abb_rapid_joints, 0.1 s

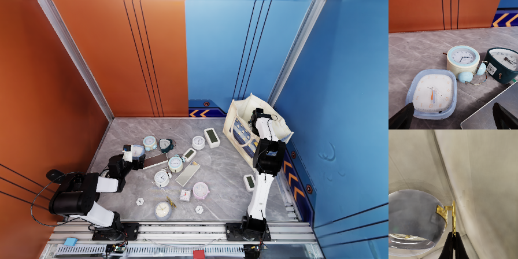R joints -11 132 116 -66 18 -24, 465 -451 90, 9 -33 -94, 17 -92 34, 3. L joints 2 90 18 49 10 3, 373 284 82, 91 -15 -40, -16 -99 2, 94. Camera -120 -59 901, 65 0 -76, 0 -100 0
T_ROB_R: MoveAbsJ [-11.1,131.6,116.3,-65.6,17.7,-24.0], vmax, fine, tool0;
T_ROB_R: g_MoveTo 3.3;
T_ROB_L: MoveAbsJ [1.8,90.4,18.4,48.5,10.4,3.4], vmax, fine, tool0;
T_ROB_L: g_MoveTo 94.0;

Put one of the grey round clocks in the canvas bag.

T_ROB_R: MoveAbsJ [-10.8,131.3,116.4,-65.3,18.0,-24.1], vmax, fine, tool0;
T_ROB_R: g_MoveTo 0.0;
